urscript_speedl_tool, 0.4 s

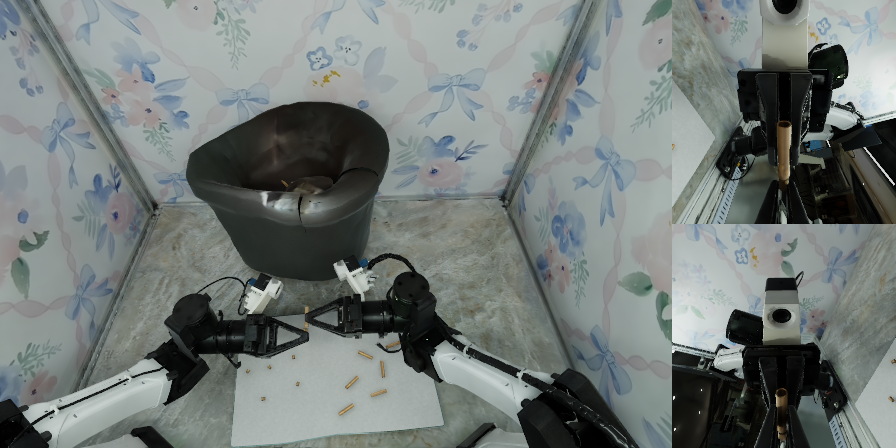R -69 623 322, -100 2 1, 2 95 30, 6. L -90 633 291, 100 1 -1, 0 -96 -30, 5. Camera 876, -3 75 66, 100 4 0

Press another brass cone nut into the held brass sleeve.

speedl(in_tool([-0.048, 0.004, 0.002, 0.03, -0.21, 0.08]), a=5) # right
rq_move(255) # right
speedl(in_tool([0.049, 0.007, -0.006, 0.01, 0.21, 0.06]), a=5) # left
rq_move(249) # left
